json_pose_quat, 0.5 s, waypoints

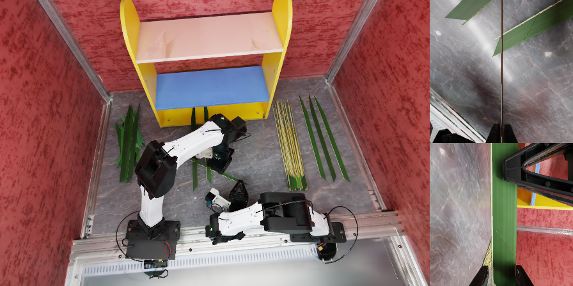R 151 -21 94, 97 -16 -19, 19 -5 98, 21. L 204 51 103, -23 0 -97, 87 -45 -20, 2. Camera -150 47 968, 48 3 -88, 1 -100 -2
{"right": {"position": [0.151, -0.021, 0.094], "rotation": [0.481, 0.594, 0.495, 0.414], "gripper": 0.021}, "left": {"position": [0.204, 0.051, 0.103], "rotation": [0.058, -0.847, -0.519, 0.099], "gripper": 0.002}}

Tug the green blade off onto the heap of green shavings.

{"right": {"rotation": [0.480, 0.595, 0.493, 0.415], "gripper": 0.000}, "left": {"position": [0.211, 0.047, 0.143], "rotation": [0.055, -0.846, -0.520, 0.099], "gripper": 0.000}}
